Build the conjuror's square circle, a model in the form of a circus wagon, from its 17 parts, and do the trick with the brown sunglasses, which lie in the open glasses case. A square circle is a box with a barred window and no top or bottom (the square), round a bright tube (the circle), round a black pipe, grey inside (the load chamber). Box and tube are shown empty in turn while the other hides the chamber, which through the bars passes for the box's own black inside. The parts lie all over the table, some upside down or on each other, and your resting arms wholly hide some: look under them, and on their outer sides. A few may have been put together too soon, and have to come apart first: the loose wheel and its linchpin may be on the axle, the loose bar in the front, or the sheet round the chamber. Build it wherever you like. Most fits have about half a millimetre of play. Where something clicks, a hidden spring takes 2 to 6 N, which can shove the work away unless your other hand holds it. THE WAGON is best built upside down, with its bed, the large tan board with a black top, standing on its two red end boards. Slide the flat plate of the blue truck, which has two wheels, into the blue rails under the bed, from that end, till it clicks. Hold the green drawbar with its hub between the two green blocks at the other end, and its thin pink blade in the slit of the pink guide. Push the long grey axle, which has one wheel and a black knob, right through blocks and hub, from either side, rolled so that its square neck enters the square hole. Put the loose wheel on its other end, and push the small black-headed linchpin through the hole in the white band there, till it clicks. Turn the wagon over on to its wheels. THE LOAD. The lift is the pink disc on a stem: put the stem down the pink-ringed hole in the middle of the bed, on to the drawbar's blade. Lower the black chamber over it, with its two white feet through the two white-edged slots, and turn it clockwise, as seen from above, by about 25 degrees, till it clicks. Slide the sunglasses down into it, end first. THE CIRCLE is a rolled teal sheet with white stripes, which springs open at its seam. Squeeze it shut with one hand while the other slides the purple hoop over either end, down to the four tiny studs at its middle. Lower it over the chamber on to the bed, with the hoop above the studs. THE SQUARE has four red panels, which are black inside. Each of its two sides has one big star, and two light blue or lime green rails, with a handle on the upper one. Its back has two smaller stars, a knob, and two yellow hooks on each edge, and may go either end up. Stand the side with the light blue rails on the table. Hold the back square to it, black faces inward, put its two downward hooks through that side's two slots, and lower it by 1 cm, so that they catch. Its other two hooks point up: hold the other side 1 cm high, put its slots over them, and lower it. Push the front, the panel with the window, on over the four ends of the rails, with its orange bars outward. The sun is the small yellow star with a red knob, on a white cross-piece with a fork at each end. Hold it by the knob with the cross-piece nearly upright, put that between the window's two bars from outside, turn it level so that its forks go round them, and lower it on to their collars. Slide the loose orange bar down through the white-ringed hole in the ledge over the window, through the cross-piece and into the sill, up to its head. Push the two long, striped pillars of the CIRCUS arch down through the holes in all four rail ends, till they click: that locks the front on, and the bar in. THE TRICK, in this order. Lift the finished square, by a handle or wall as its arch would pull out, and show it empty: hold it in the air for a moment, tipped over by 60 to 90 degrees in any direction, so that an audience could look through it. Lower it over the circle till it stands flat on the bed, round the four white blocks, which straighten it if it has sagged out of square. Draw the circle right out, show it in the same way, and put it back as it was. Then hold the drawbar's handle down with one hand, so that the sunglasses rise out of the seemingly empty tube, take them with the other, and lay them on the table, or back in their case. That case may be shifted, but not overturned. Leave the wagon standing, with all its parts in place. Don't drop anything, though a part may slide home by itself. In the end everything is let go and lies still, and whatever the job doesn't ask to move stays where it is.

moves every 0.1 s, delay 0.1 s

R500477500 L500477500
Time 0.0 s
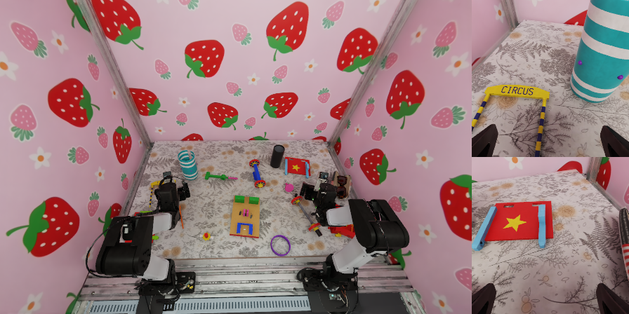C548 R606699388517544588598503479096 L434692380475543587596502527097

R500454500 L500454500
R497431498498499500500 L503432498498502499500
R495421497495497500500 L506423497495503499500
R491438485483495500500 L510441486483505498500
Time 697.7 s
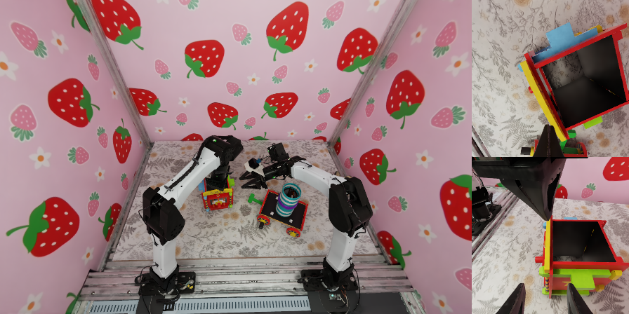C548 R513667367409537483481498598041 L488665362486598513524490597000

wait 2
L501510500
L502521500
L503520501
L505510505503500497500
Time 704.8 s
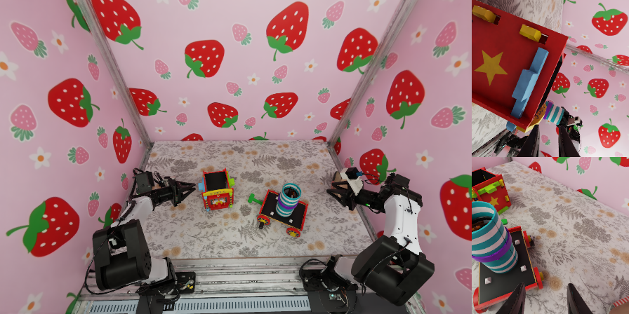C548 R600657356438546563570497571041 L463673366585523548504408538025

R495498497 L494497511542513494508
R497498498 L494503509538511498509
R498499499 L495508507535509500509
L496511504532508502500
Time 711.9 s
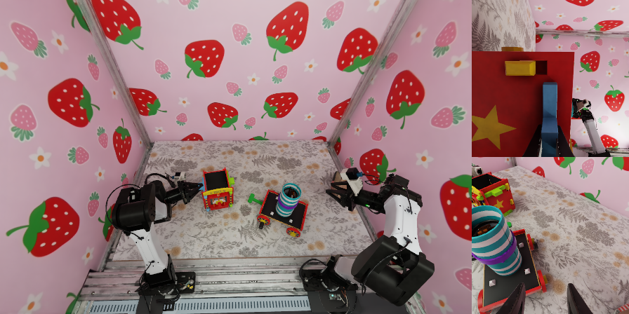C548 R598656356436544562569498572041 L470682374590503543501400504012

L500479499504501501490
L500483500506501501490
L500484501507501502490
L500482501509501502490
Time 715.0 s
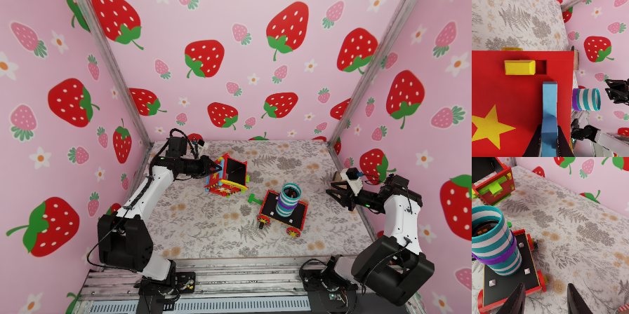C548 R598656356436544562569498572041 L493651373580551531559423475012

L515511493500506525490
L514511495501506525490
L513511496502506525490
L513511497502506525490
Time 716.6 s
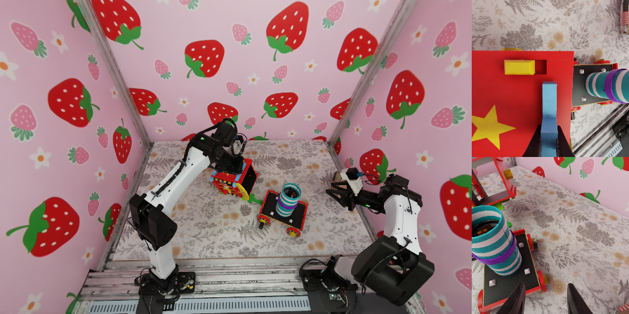C548 R598656356436544562569498572041 L513650370545585527584471453012

L490510501499500508490
L490509502499499507490
L492508502499500506490
L493507503500500506490
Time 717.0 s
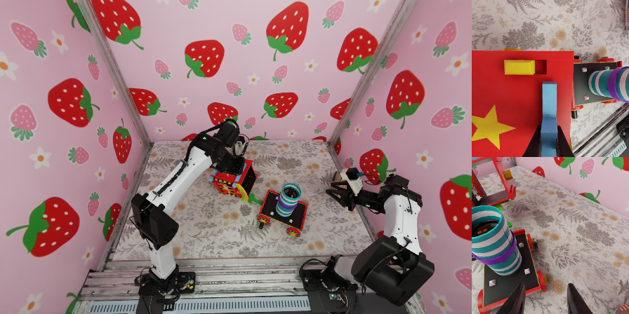C548 R598656356436544562569498572041 L512651370542587527584473453012

L493507502499500505490
L495505501499500503490
L496503500
hold
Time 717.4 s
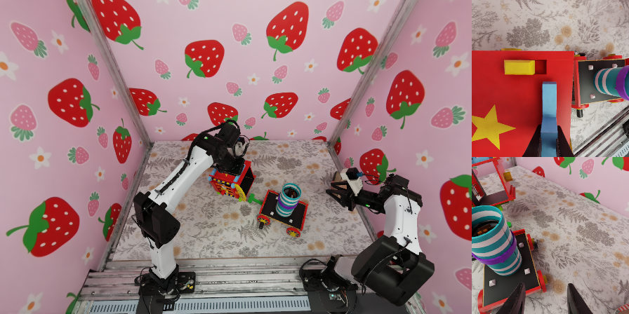C548 R598656356436544562569498572041 L511653370539588526585476453012

hold
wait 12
L501478500505500496490
L501457501510500492490
L501435501515500488490
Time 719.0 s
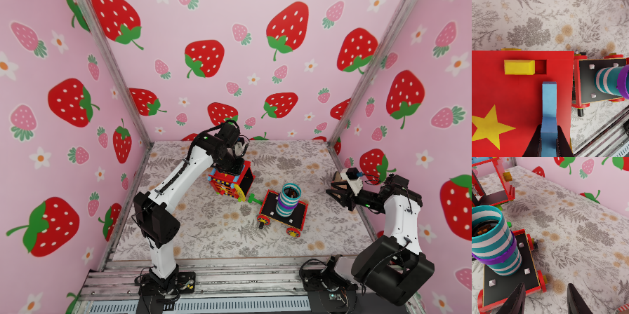C548 R598656356436544562569498572041 L511652370539588526585476453012

L500421500519500485490
L499414497520500484490
L498412494520500484490
L503417492516500480490
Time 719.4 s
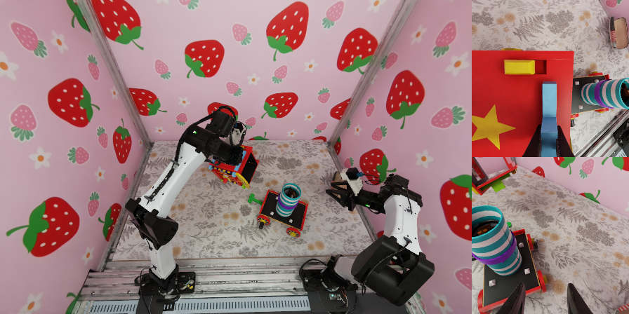C548 R598656356436544562569498572041 L512633372548578540582475449012

L507425492512501477490
L513441491505502475490
L517450491501502473490
L522458491498503472490
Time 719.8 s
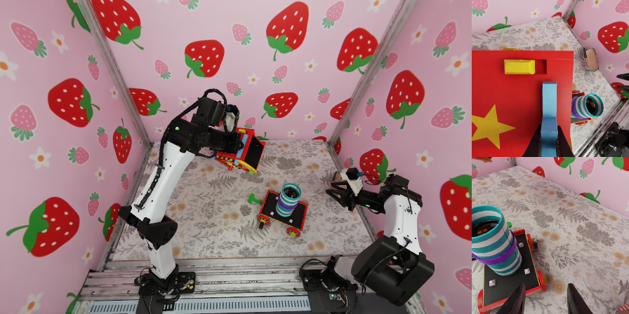C548 R598656356436544562569498572041 L513615371561564547578465448012

L525458491498504470490
L526459491498504469490
L527458491498505468490
L527458491498505467490
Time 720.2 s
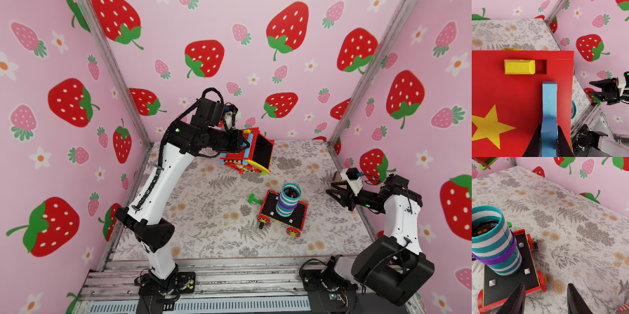C548 R598656356436544562569498572041 L518613369574555539568442454012

L528458491498506466490
L528459490496507467490
L528457488496509468490
L529456487495511470490
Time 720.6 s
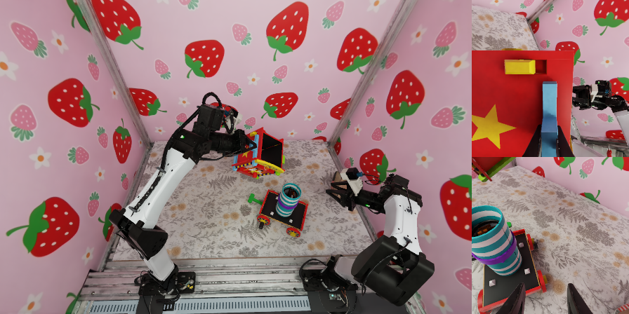C548 R598656356436544562569498572041 L524613368583544534555425463012

L528457484494513472490
L527459482492516475490
L529465481490518477490
L531474481488520479490
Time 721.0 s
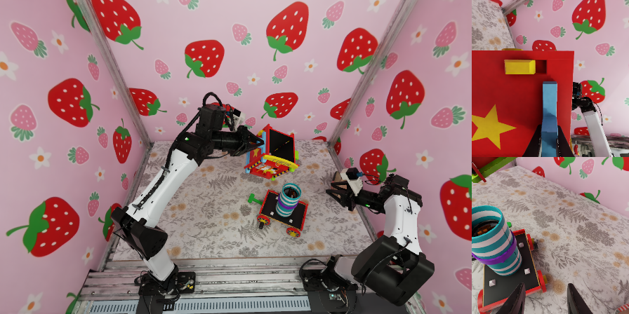C548 R598656356436544562569498572041 L529608367592531525537412471012

L533481483487520481490
L532485483486520482490
L530487483486520483490
L526491483487519484490
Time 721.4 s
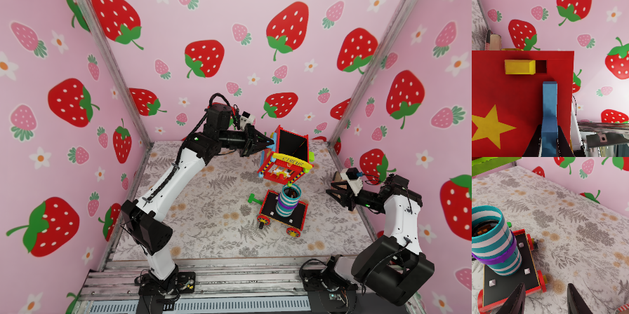C548 R598656356436544562569498572041 L538607365598520508521404484012

L523494484488518486490
L519498485490516487490
L517500486492515488490
L512504487496512490490
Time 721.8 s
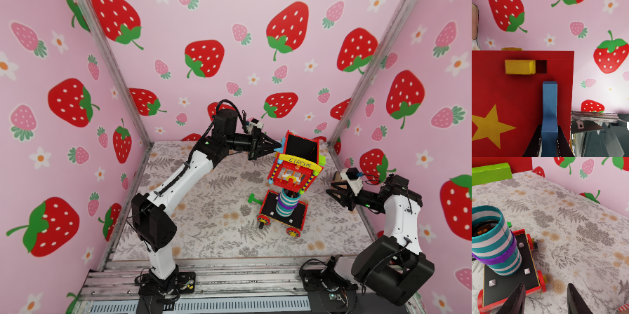C548 R598656356436544562569498572041 L544610363599510494510401497012

L509506489499509492490
L506506490501507493490
L505501492502505494490
L504500492503505495490
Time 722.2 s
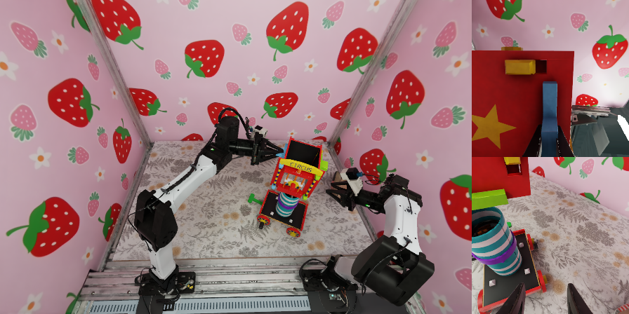C548 R598656356436544562569498572041 L546615362599505488506400503012

L504499492503504495490
L504502492502504496490
L504505493501504497490
L504504493501503497490
